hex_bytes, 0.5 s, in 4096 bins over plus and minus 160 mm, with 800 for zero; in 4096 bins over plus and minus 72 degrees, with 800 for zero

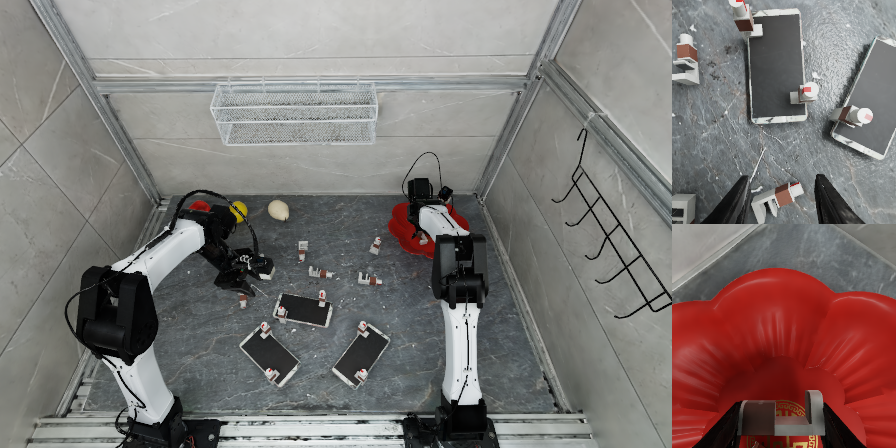R 307 838 707, 44 77 47, 72 2 -70, 54. L -215 769 443, 47 88 -12, -25 0 -97, 43. Camera 879, 0 76 65, 100 0 0

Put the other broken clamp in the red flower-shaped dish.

7FE80E803800800800DD080080080080080080087E
